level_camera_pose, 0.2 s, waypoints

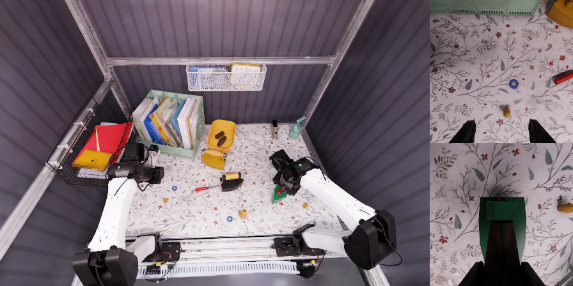R 317 746 353, 23 94 24, 72 0 -69, 33. L -259 680 378, 8 88 46, 98 0 -18, 51. Camera 883, 0 78 63, 100 0 0
R579686338523594524572500431033 L435670344508588546598500482051

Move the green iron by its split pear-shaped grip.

R579688339523594525572501431022 L435670344508588546598501481051
